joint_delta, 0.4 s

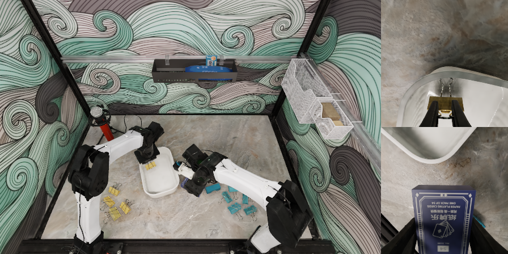R joints 43 88 65 -50 -5 -14, 226 -70 117, 15 25 -96, 86 -52 0, 58. L joints -26 118 90 -56 -12 -59, 385 153 59, 17 13 -98, 55 -84 -2, 19. Camera -134 -60 893, 66 0 -75, 0 -100 0

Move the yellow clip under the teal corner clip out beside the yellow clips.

R504521522500506518459 L500453602377500500481
